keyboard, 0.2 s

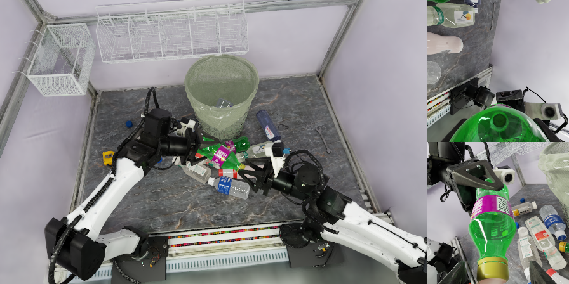R 82 671 285, -89 9 44, 43 47 77, 62. L -19 660 345, 91 40 14, 36 -90 24, 57. Camera 940, -2 87 49, 100 2 0

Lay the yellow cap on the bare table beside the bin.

R> d2 r3 w3 i1 e1 j3 L> a3 f4 s3 k1 q3 l3 x41
